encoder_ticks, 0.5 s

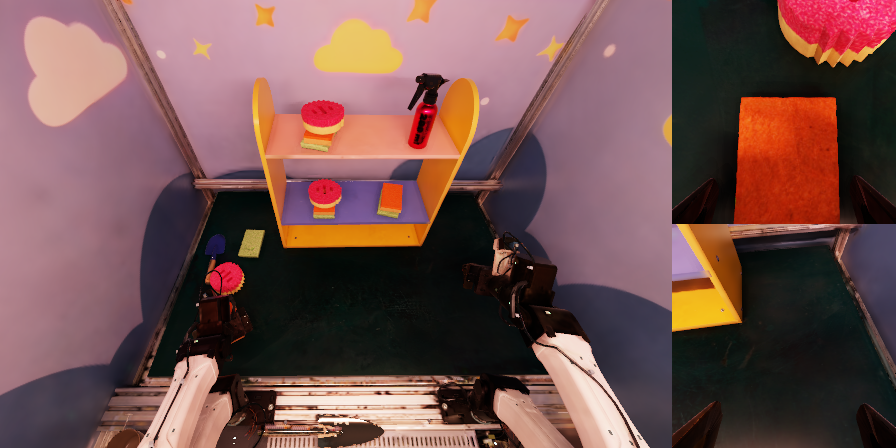R joints -7 50 37 -26 0 1, 288 -347 176, 78 -12 -62, -15 -99 0, 97. L joints 9 46 14 -26 -12 -18, 193 372 26, 47 28 -84, 50 -87 -1, 93. Camera -54 62 799, 63 -1 -78, -1 -100 1
1969,2616,2474,1754,2052,2054,97,2149,2577,2212,1752,1908,1846,93

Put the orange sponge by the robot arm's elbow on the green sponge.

1969,2616,2474,1754,2052,2054,97,2169,2617,2200,1820,1933,1872,93
